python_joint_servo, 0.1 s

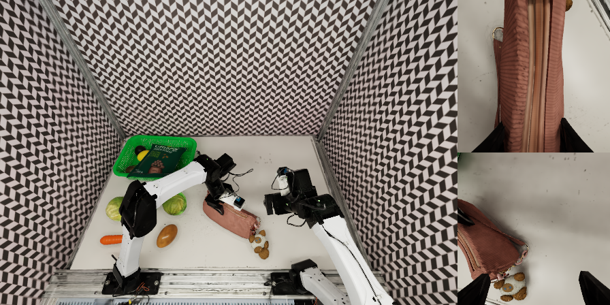R joints 15 54 58 -60 -4 6, 228 -229 205, 49 21 -85, 21 -97 -12, 92. L joints -45 120 103 -69 21 77, 255 -36 104, -22 -29 -93, -83 55 2, 51. Camera -110 -61 890, 64 1 -77, 0 -100 -1
right.servo_j([0.264, 0.948, 1.015, -1.055, -0.076, 0.101])
right.gripper.move(0.092)
left.servo_j([-0.790, 2.095, 1.805, -1.208, 0.364, 1.350])
left.gripper.move(0.051)

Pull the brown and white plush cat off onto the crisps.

right.servo_j([0.355, 0.849, 0.936, -1.056, -0.095, 0.110])
right.gripper.move(0.093)
left.servo_j([-0.746, 2.120, 1.852, -1.244, 0.368, 1.425])
left.gripper.move(0.044)
